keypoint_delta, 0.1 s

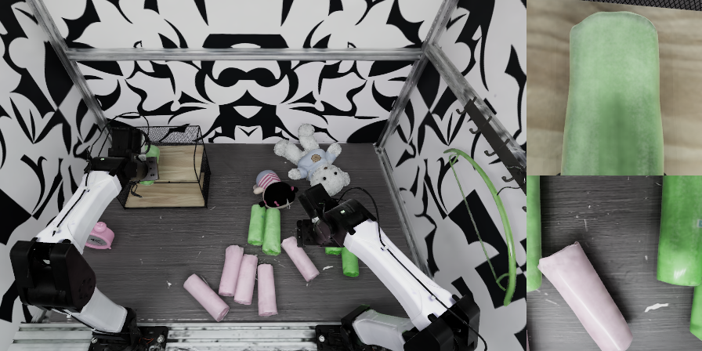R 159 731 358, 0 94 33, 100 0 0, 69. L -351 690 561, -11 77 63, 99 2 16, 42. Camera 899, 1 79 62, 100 -2 0

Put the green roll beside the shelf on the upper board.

R500500500495500500504500500 L492494523466492502549494517
